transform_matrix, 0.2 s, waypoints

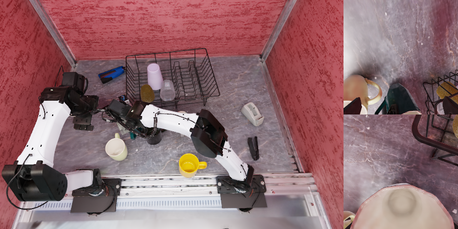R 257 155 107, 41 23 -88, 45 -89 -2, 83. L 248 301 186, 27 -1 -96, 96 -11 26, 93. Camera -159 -29 889, 50 1 -87, -2 -100 -2
right matrix: 0.791 0.454 0.410 0.257 0.390 -0.891 0.233 0.155 0.471 -0.025 -0.882 0.107; gripper: 0.083
left matrix: 0.108 0.958 0.266 0.248 0.994 -0.110 -0.008 0.301 0.022 0.265 -0.964 0.186; gripper: 0.093

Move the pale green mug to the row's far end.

right matrix: 0.784 0.431 0.446 0.267 0.377 -0.902 0.210 0.154 0.493 0.004 -0.870 0.096; gripper: 0.066
left matrix: 0.109 0.958 0.266 0.248 0.994 -0.110 -0.009 0.301 0.020 0.265 -0.964 0.186; gripper: 0.094
